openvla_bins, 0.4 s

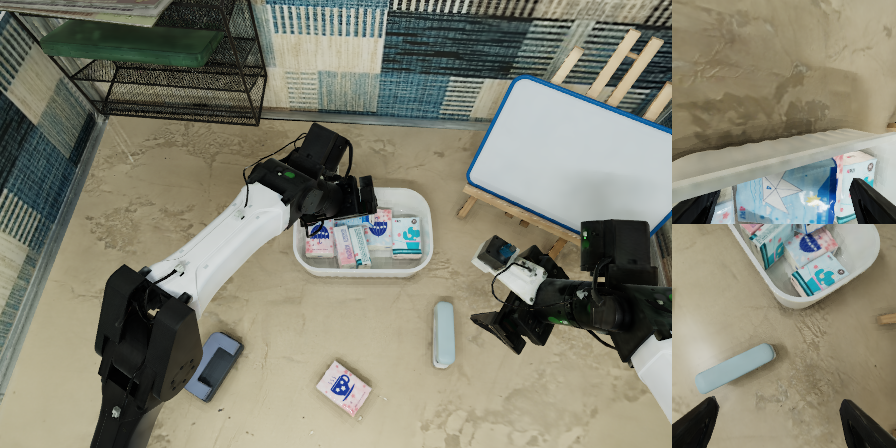R 235 105 642, -46 5 89, 57 -74 34, 91. L 23 -33 796, 43 9 90, 90 -16 -41, 92. Camera 762, -1 -42 -91

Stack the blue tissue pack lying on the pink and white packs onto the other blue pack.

128 128 128 128 128 128 253 134 129 132 128 128 128 254
